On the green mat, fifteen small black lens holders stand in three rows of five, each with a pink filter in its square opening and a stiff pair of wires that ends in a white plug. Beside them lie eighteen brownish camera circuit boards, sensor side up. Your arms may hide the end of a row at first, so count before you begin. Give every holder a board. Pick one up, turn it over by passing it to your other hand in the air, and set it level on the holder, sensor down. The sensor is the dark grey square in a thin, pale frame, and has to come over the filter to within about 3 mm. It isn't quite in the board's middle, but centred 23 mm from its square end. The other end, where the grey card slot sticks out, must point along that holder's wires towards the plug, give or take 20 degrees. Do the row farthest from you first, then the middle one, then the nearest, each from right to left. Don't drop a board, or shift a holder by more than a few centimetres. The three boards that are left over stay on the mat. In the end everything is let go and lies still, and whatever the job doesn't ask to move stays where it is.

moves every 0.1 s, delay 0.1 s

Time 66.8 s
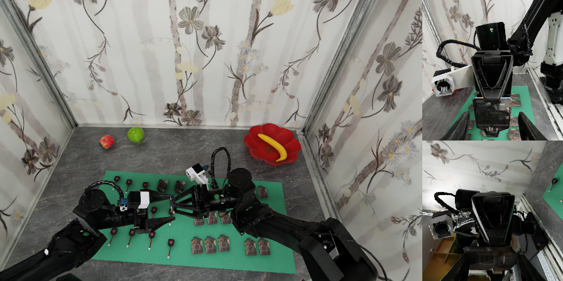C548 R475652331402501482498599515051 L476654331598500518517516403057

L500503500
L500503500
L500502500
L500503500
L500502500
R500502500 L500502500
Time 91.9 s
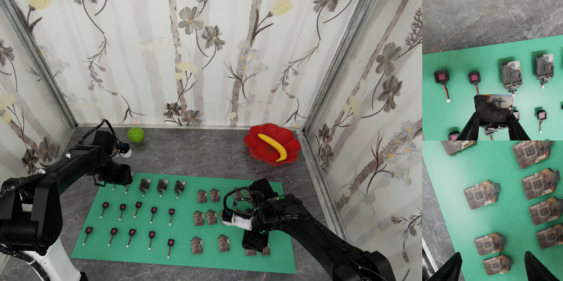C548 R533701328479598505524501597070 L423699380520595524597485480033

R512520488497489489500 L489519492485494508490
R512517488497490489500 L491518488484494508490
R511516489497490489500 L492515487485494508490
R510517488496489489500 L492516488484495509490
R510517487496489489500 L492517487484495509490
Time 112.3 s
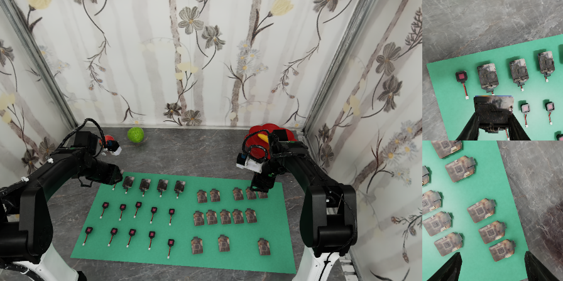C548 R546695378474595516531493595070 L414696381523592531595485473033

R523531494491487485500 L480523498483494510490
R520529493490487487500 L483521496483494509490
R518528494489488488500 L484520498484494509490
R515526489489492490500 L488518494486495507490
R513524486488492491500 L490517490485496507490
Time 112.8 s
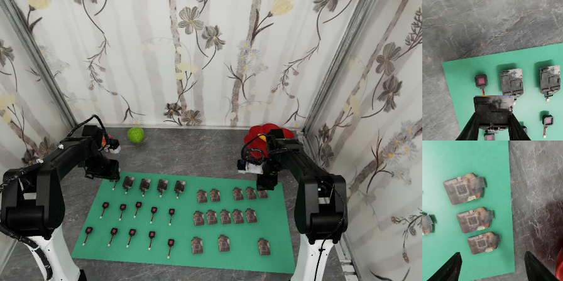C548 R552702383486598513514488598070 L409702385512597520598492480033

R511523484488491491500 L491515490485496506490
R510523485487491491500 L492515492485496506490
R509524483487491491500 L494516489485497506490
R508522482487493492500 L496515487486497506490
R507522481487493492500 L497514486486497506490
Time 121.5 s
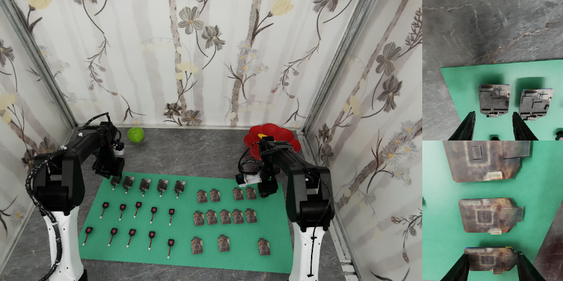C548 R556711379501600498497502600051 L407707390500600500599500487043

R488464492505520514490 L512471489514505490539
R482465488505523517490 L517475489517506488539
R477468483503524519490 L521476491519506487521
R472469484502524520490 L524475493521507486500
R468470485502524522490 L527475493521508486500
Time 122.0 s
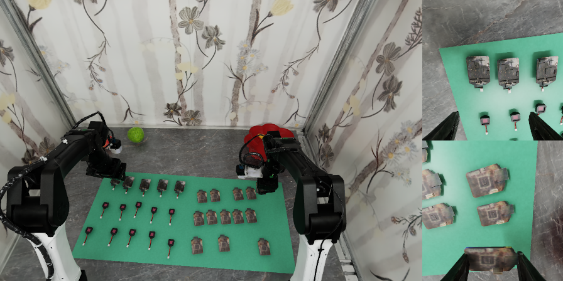C548 R550698374486599504520499598051 L412696380512598516598491481082

R465470485501523523490 L529475493522508485500
R463470485500522524490 L531476493522509485500
R460469486500521525490 L532476493521510485500
R459470485498520526490 L533475493521511485500
R459470485497520527490 L534474493522512485500
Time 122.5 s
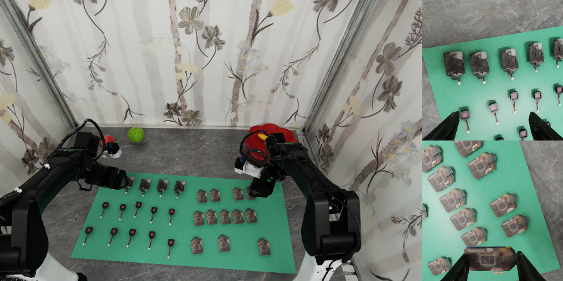C548 R539689365466594508545508589051 L421688370529589535594481471082

R459470486496519528490 L536474491521513485500
R458470486495518528490 L537474491521514484500
R458469486494516529490 L537473491521514484500
R457468486493515529490 L537473489521514485500
R458467486492514529490 L537472488521515485500
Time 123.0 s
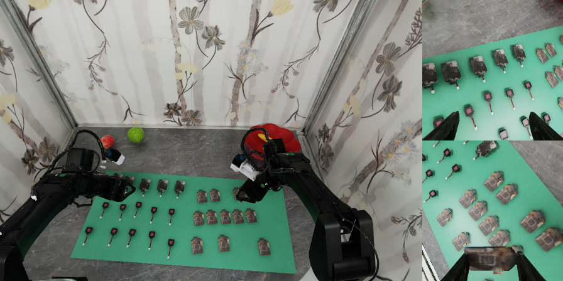C548 R526681357444582511558529576051 L432681361547574547586474455082

R457466486492513530490 L537470488520515484500
R457465487490511530490 L537470488520515484500
R458465487489509530490 L537470486519516484500
R458464487488508530490 L537470484519516485500
R458464486488507530490 L537469484519516485500
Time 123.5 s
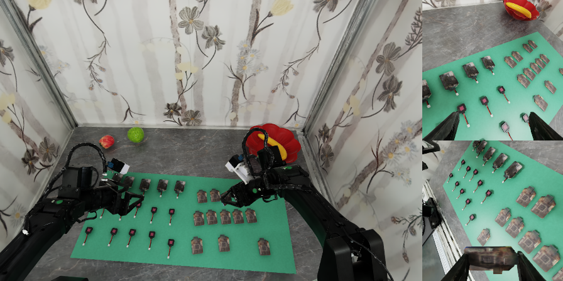C548 R512674349425566510557556560051 L444674352565556551573472437082

R458463485487505529490 L537469483519517485500
R459460486487503529490 L536469483519517485500
R459459486486502529490 L535468482519517485500
R460459485486501529490 L535467481519517486500
R460459484485499527490 L535466480520517486500
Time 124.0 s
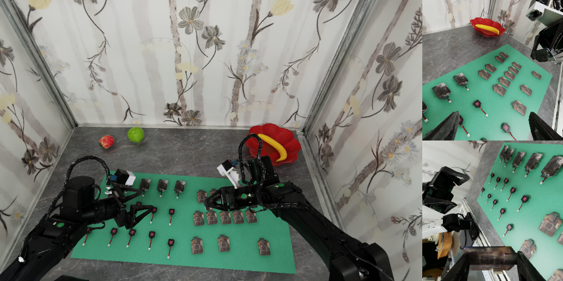C548 R498667340411545504542582539051 L456668342581536546556475421082

R461456485485497526490 L535465479520517486500
R463456487485496526490 L532467481520517487500
R468458488486495525490 L529468483519516487500
R477465492491496520490 L520472490516512490500
R480468495490494518490 L518475491516512490500
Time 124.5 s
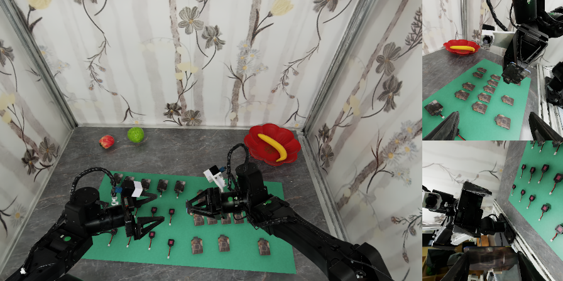C548 R485660333403522495521596516051 L467661334592518534537483408082

R482473496490493516490 L516478492516512491500
R485478495491493514490 L515483492514512492500
R488481494492492513490 L513483493514512492500
R490480494492492513490 L512483494515513491500
R493482496497494511490 L509484494513510492500
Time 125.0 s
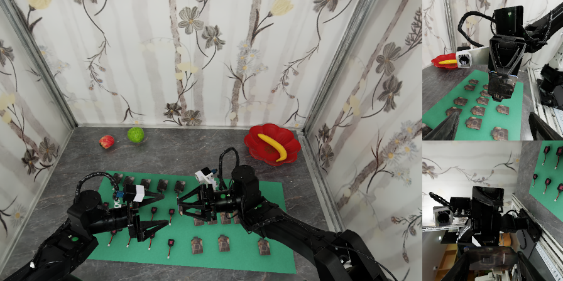C548 R479656333401509487509600498051 L471658332597508525525491404082

R495485496501495509490 L509485495511508494500
R495485496505497508490 L508485496509505496500
R494488496506497507490 L509487499507504497500
R493491497506498505490 L509490501505503497500
R494492499506499505490 L509490503505502497500
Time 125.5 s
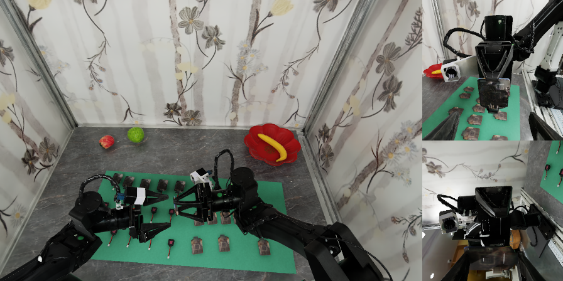C548 R477654331401504483505600493051 L474658330598504519519495402082

R494492501506500505490 L508489504505501497500
R495492502506500505490 L507488505506501497474
R495491502507500505490 L506488506506500497474
R496490503507500505490 L505487506505500497485
R497490503508500505490 L504486505506500497500
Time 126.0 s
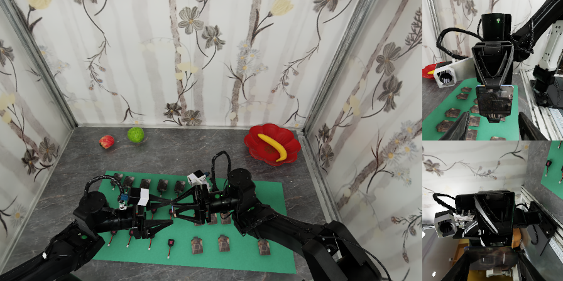C548 R476655330402504482506600492051 L475658330598504518518494402056

R497490504508501505490 L504486505506500497500
R497490504508501505490 L504486505506500497500
R497490504508501505490 L504486505506500497500
R498489503507500505490 L503487504505500498500
R498489503507500505490 L502489503504500498500
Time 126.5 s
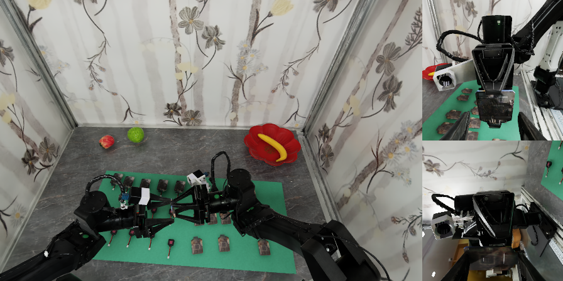C548 R476655330402504482505600493051 L476657331598502518518497402056

R499490502506500504490 L501493501
R500492501504500503490
R500496500
hold
hold
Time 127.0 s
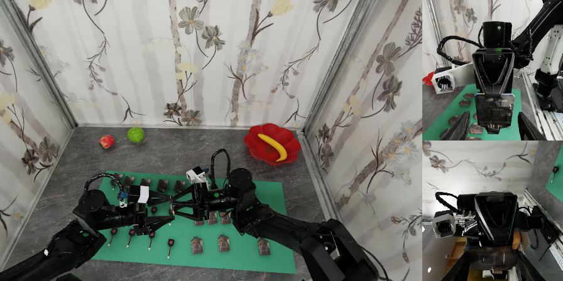C548 R475652331402501482501600499051 L476655331598501518518499402056

hold
hold
L500501500500500500468
L500501500500500500468
L500501500500500500483
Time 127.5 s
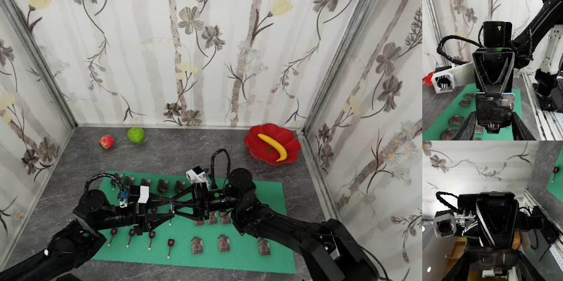C548 R475652331402501483501600499051 L476655331598501518518499402033

L500501500500500500492
L500501500500500500492
L500501500500500500492
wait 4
R500501500500500499525
R500501500500500499525
R500501500500500499517
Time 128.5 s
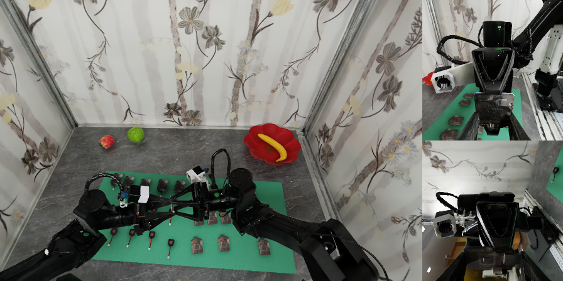C548 R475652331402501483501600498074 L476655331598501518518499402033

hold
hold
hold
R506498500 L494500499
R511498501 L488500498
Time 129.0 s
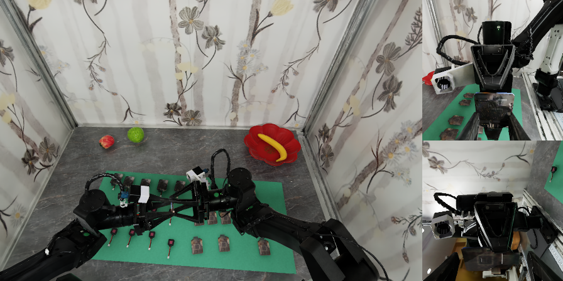C548 R475653331402502483502600498075 L476655331598501518518499402033

R515498502505502499500 L487501496495499502490
R518499501510504496500 L487503495490498503490
R521501501514505494500 L489509495484497505490
R522506501516505492500 L488514499481496506490
R524512503516506490494 L487516502478495507490
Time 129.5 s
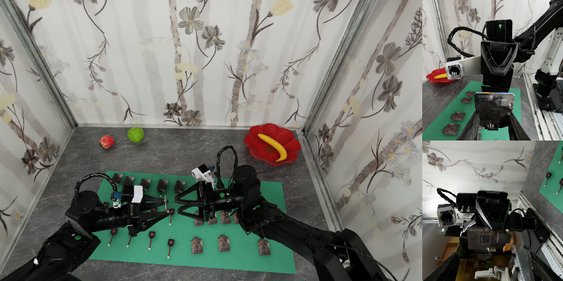C548 R480651331401507486506599510075 L472654330598504522522493403033

R526516503516506488494 L486515504478495507490
R528519502516506487500 L487516504478494507490
R530520502517505486500 L488519505478494507490
R533524501518504484500 L490523505477493507490
R535526500518503482500 L491525508477492508490
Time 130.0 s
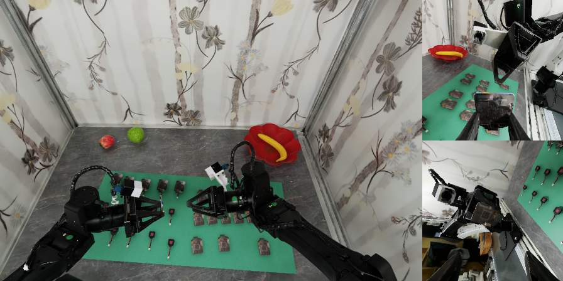C548 R490655332403524496521593531070 L468660332595517527531474409033

R537528497518501480500 L492526510476491509490
R538530495518499479500 L493526511476491510490
R538531494518497478500 L494526511477490511490
R538532492517496478500 L495526510477490511490
R538532491516495477500 L496527509477490512490
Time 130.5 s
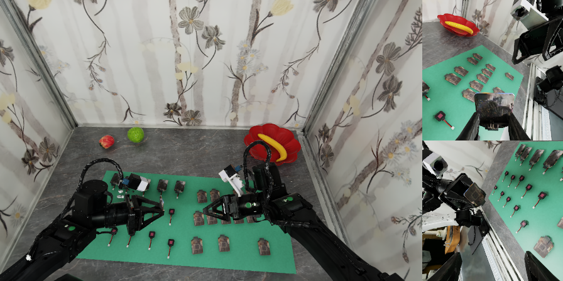C548 R503664332411546505542575551070 L466669337588536531545456422033

R538531491515494477500 L497527508478490512490
R538530492515492477500 L497527508479490513490
R538529492514491477500 L497527508479489513490
R537530491513490477500 L497526508479489514490
R537530491512489476500 L497526507480489514490
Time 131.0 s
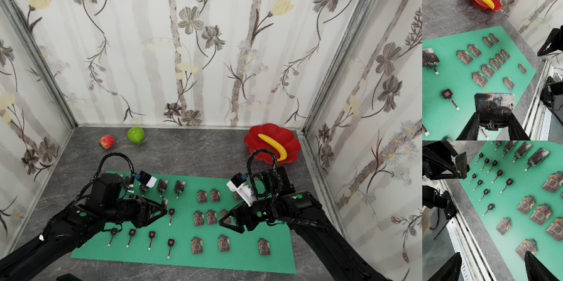C548 R516674331427567509554549568070 L466679341577557529561448440033

R537530491511488476500 L496526507481489515490
R537531490509488476500 L496526506481488516490
R537532490507487477500 L496527505481488516490
R537534489506486477500 L495526505481488517490
R537537487504485477500 L494527504482488518490
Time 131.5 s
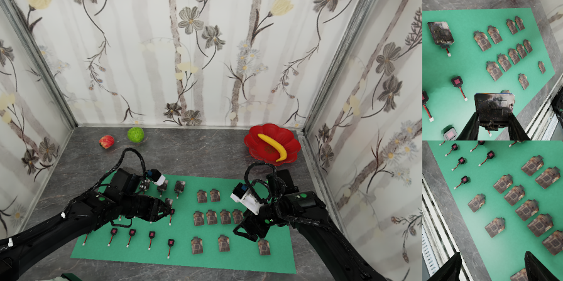C548 R528682331446583513552521583070 L467688345561575525577451459033

R537540485502485476500 L494527503482489519490
R537542484500484476500 L493527501483489519490
R537542485498483477500 L492528500483489520490
R536544485497483477500 L491528498483489521490
R533542485497484479500 L491527497484490521490
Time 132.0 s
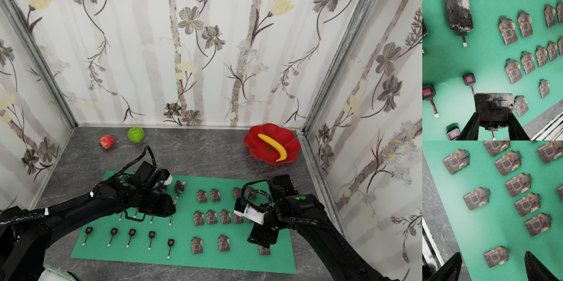C548 R539693329468594510535502594070 L469698349541590517590464475033

R525533486497488484500 L489520494487492517490
R521529489496488485500 L487518492488492517490
R518526490496488487500 L487516491488492517490
R517527488495489487500 L489516492489493516490
R514523486494492490500 L488513490490495513490
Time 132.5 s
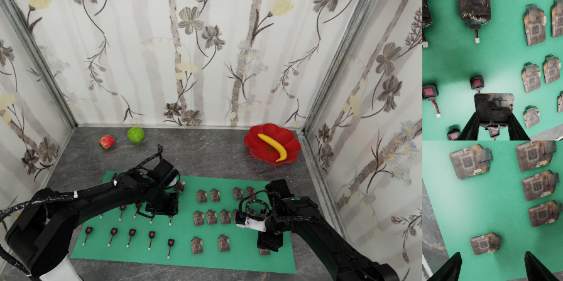C548 R546701329484598508519495598070 L470704351525596511596477484033

R512521486494492490500 L485511488490495514490
R510520486493492490500 L486509489490495514490
R510521485493491490500 L488509489490495515490
R510521484492492490500 L487510488489495516490
R510517484493494492500 L485509486490496514490
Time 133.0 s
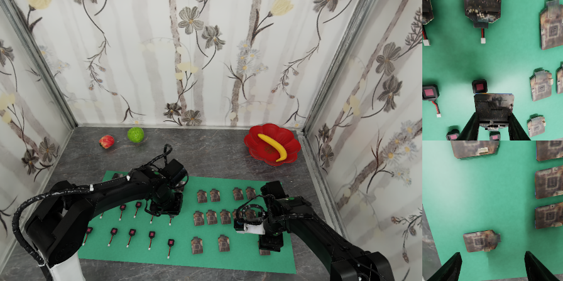C548 R547705329492600506506494600070 L470706351514599508599487489033

R509517483493494492500 L484508486490496514490
R509518483492493491500 L483508486490495515490
R508517483492495492500 L484507487491496513490
R508515483492498494500 L485506486492497511490
R508511483493500496500 L483504485492498509490
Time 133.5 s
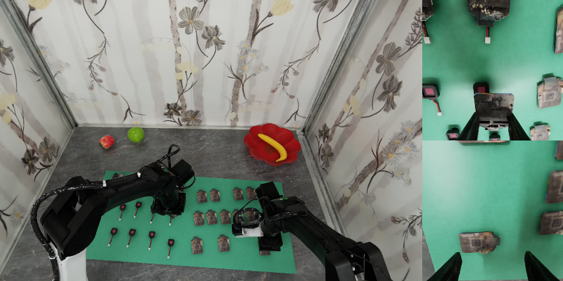C548 R548708330498600506497494600070 L470708351506600505600495492033

R507511483493501496500 L484503486493498508490
R507511482493501497500 L486502487493498507490
R507511482493501497500 L486502488493498507490
R506509484493502497500 L488502489494499506490
R504505489495502498500 L490502490495499505490
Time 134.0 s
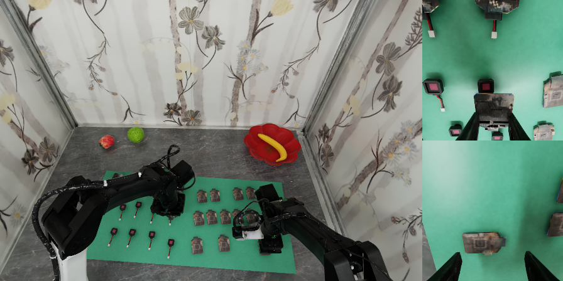C548 R549710327500600503497497600070 L468708350502600502600498494033

R502502493496501499500 L492501492496499503490
R502501494 L495501495498500502490
R501500496 L497501498
R500500498
hold
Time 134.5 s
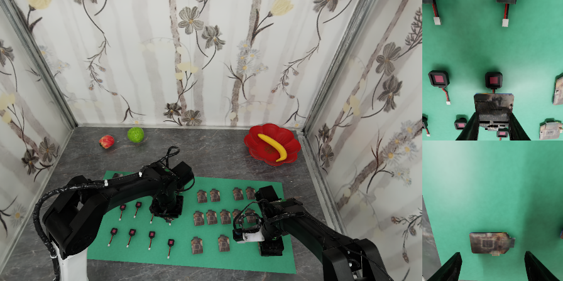C548 R550710325501600500497500600070 L466709348499600499600501494033

hold
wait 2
R500505501501501500500 L500502506
R500510501501502500500 L500503512499500501490
R500510501 L501503512
R500509504 L501502515
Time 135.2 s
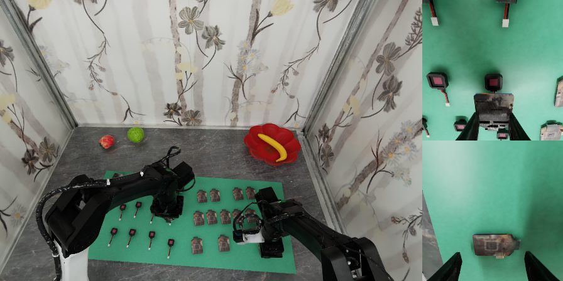C548 R550712324502600497499503600070 L467710350498600498600502494033

R499507507503501501500 L499501513
R498506507503500501500 L499500512499500500490
R498507506 L499503509
R498506506 L500505505
R499505505 L500504502
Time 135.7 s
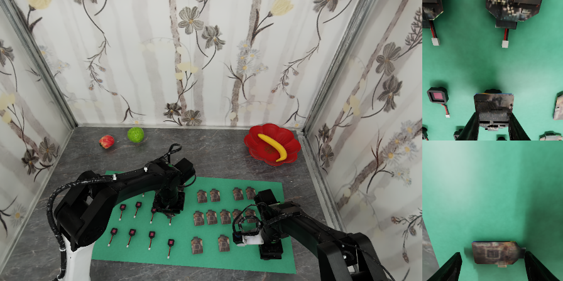C548 R550715324502600497499503600070 L467712353497600497600502495033

R499504505 L500504503
R499504505 L500505503
R499503505 L500506503
R499502505 L500506503
R498501505 L500505502
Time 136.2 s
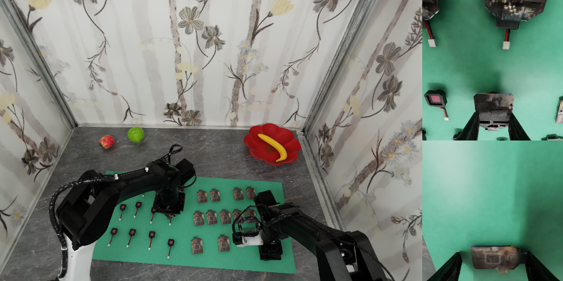C548 R550716324502600498499502600070 L467713353497600497600502494033

R498501505 L499504501
R499501504 L499504501
R500501503 L499504501
L499504500
L498504500
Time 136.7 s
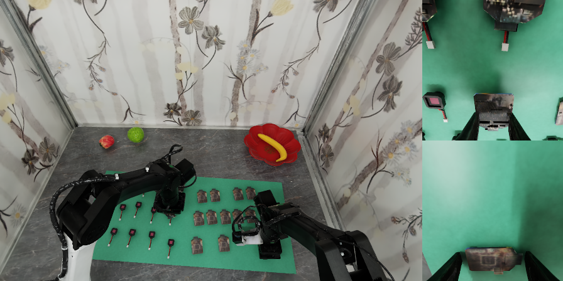C548 R550716325501600500499500600070 L467713353498600497600502494033

L499502500
hold
hold
hold
hold
R500500499500500500473 L501500500500500500521
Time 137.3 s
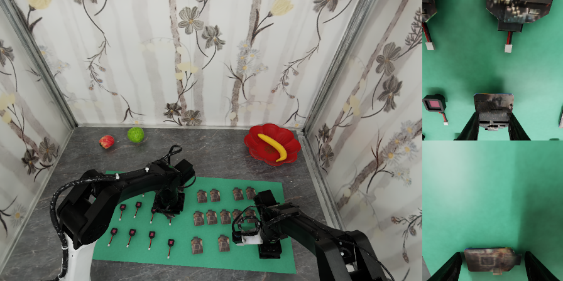C548 R550716325501600500499500600070 L467714353498600497600502494033

R500500499500500500473 L501500500500500500521
R500500499500500500486 L501500500500500500515
R500499500500500500492
R500499500500500500492
R500499500500500500492
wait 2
R500492500 L501492500
R500485500 L501485500
R500474500 L501474500
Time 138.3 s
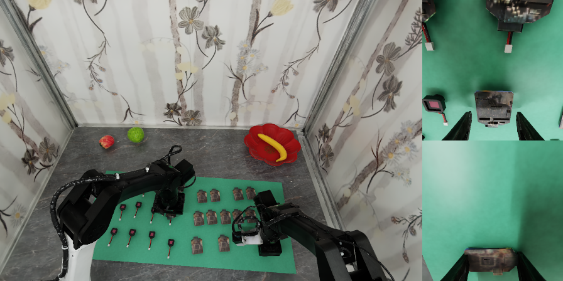C548 R550716325502600499499501600051 L467714353497600497600503494052

R499464502 L501464500
R496463504502507506490 L500464499504502493500
R495469501502513510490 L499467497507504486500
R490471498501519514490 L499468494509506480530
R483470499501522517490 L501468497511506477530
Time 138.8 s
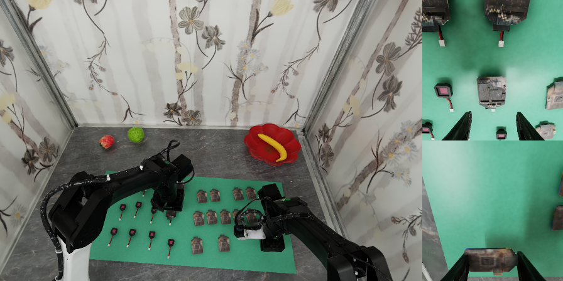C548 R549706325495600501507499600051 L466705352505600499600495492066

R475465503500523519490 L506468499514508476516
R470463505500524521490 L509467499515509475500
R467463505498524522490 L510466498516510475500
R465464504497524523490 L511465499517510475500
R463464504496523524490 L511465499518511476500
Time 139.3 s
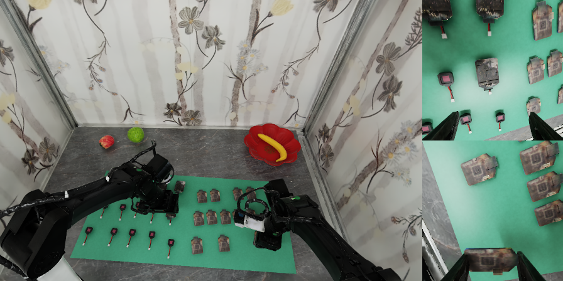C548 R541695326475597505533504594051 L464697348531595510594471483082

R462464505495522524490 L511464498519512476500
R459463506495520525490 L511464497520512477500
R458461507494520526490 L511463497521512477500
R458461507493519527490 L512462496522513477500
R457459510494518528490 L511461497523513478500
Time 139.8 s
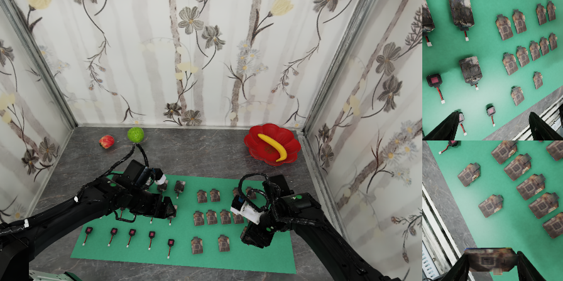C548 R529687326453588505553523582051 L465689344553582520583454467082

R456458511493516529490 L511460496524514478500
R455456512493515529490 L511459495525514479500
R454455513492514529490 L511459494526514479500
R454453513492513530490 L511458494527514480500
R454452513491511530490 L511458493528514481500
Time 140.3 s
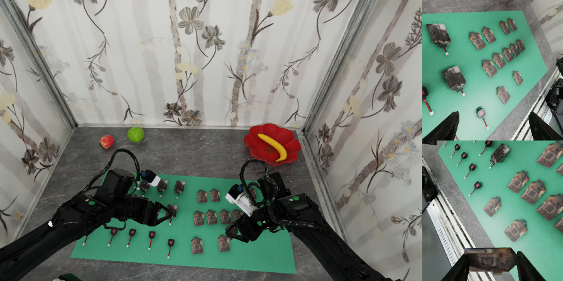C548 R516679327432574504558549565051 L465681340572564527567447448082

R455452512490510530490 L510457493528514481500
R455453510488508530490 L510456491529514482500
R456455509487507529490 L509456491530514483500
R457458508485504529490 L510455489531514484500
R457459507484503528490 L509455489531514484500
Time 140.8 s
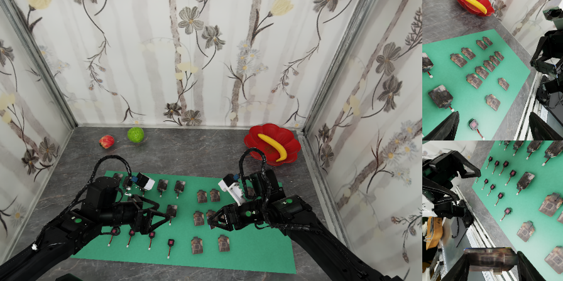C548 R501668329415552503547575547051 L467673336585544530550451428082

R457459507483501527490 L509456488532514485500
R457458506483499527490 L509456487532514485500
R460457506483498526490 L510457487533513486500
R464459506484497525490 L509459487532512487500
R474463504490497520490 L507464490528510489500
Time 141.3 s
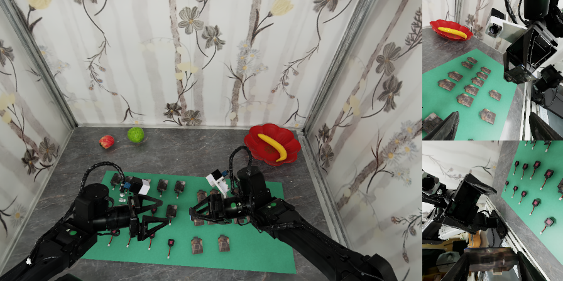C548 R487662331404529495527594520051 L469664333593524527534466412082

R478464502491495519490 L508467491528510490500
R481465500491494518490 L509469491529510490500
R484470499493494516490 L508474492526509491500
R486474498492493515490 L507477493525508491500
R488474497493493515490 L507477493526508491500
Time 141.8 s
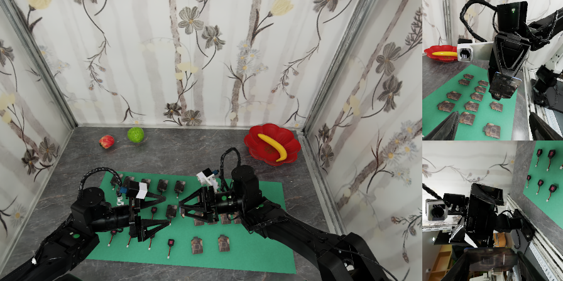C548 R481658332402513488513599501051 L472660332597512523525481405082

R489475497497494513490 L508478494522507492500
R491477495501496511490 L508478494518506494500
R492476495506497509490 L508478494515504495500
R493479496507498508490 L507479494513503495500
R493484497507499506490 L507480496512502495500
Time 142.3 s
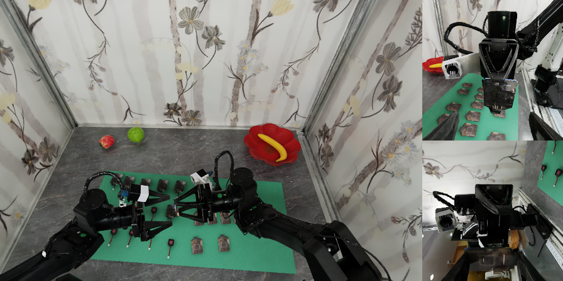C548 R478656331401505484506600493051 L474660331598507519519490402082

R493485499507499506490 L506481498511501496500
R493485500507500506490 L505481499510500496474
R493485501507500506490 L504481500510500496474
R495484501507501506490 L503480501510500496485
R496483502508501506490 L502480501511500496500
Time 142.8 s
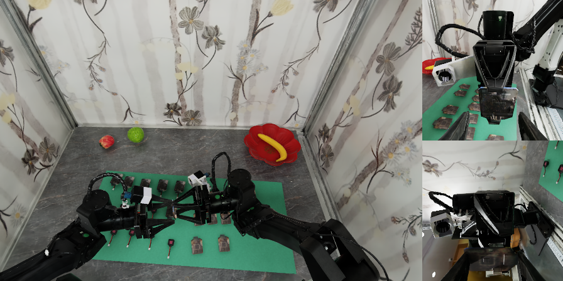C548 R476656330402505482506599492051 L476660330598507517518490402056

R496483502508501506490 L501478500511500495500
R497483502508501506490 L501477500511500495500
R497483502508501506490 L501478500511500495500
R497484502507501505490 L501480500510500496500
R498486502506501504490 L501483499508500496500
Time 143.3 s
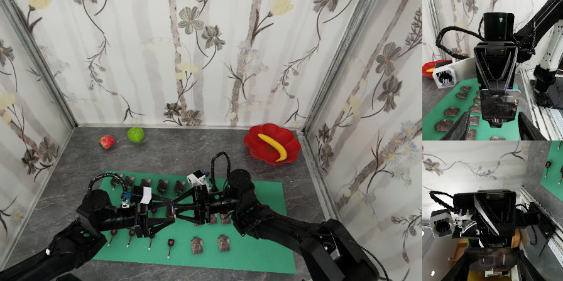C548 R476655330402503482504600494051 L476658331598504518518494402056

R498488502505500503490 L500488499505500498500
R499491502504500503490 L500493499
R500494501503500502490 L500498500
hold
L500504500
